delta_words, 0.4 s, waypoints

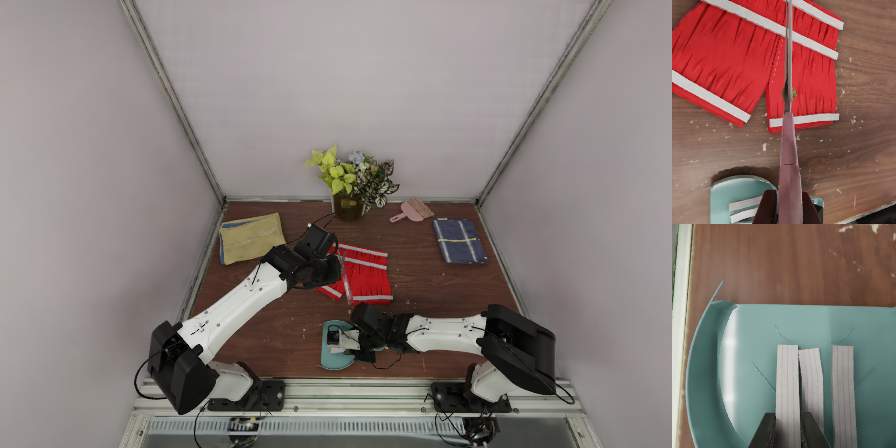R 35 870 218, -55 84 -1, 0 2 100, 12. L -7 689 370, 39 86 34, 91 -42 0, 9. Camera 895, 0 78 63, 100 0 0

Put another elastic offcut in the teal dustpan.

R left 2 up 5 away 1 tipaway 1 tipleft 1 close 5 L right 0 close 9
